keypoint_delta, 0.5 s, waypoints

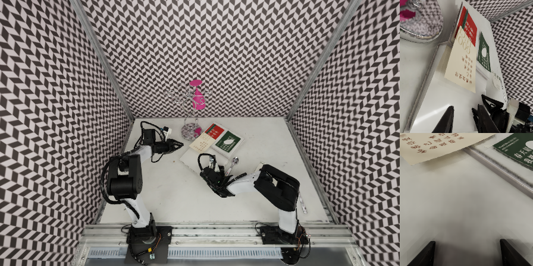R 61 856 432, -7 57 82, 99 -7 13, 65. L -122 766 527, 83 41 37, 51 -83 -24, 28. Camera 881, -1 78 63, 100 1 0

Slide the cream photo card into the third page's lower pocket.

R505509497506512492497510493 L527492442462551528471500532
